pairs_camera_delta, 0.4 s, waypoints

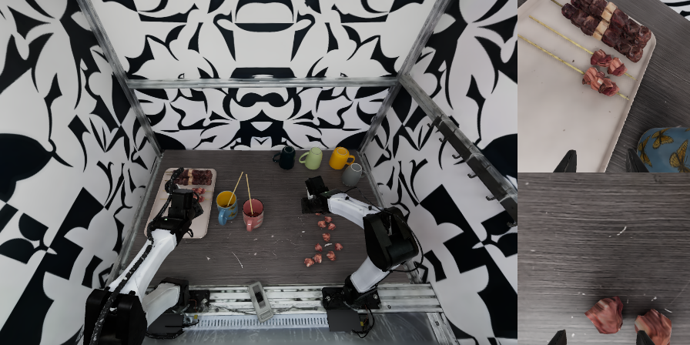R 227 154 983, -4 25 97, 100 -6 5, 52. L -271 135 872, -13 -11 99, 87 -49 7, 39. Camera 909, 1 -62 -78

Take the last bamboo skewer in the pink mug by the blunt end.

R: position x=+0 y=+0 z=+0 grip=-1 | L: position x=+77 y=+44 z=-26 rotation rx=-0.2 ry=+10.2 rz=+30.6 grip=+1
